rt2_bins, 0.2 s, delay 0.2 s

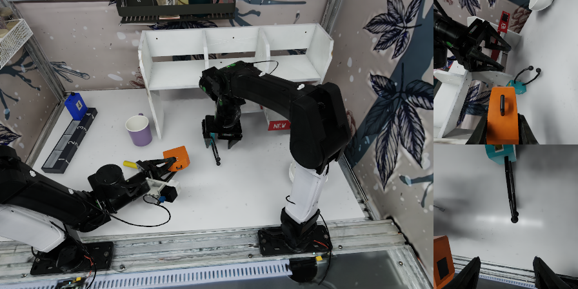R 262 -108 141, -3 18 -98, 1 -98 -18, 61. L 199 29 138, 61 -79 -11, -33 -13 -94, 28. Camera -227 -69 712, 65 -5 -76, -8 -100 -1

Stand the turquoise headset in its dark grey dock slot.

0 134 129 126 126 118 130 102 138 142 134 118 139 139 255
